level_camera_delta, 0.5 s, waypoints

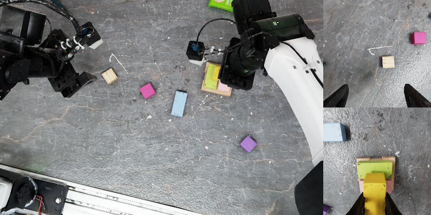R 153 686 206, -14 99 3, 25 0 97, 28. L -183 663 222, 42 87 26, 51 1 -86, 80. Camera 755, 0 98 18, 100 0 0

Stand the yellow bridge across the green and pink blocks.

R492507503501498504472 L500500500500500500501
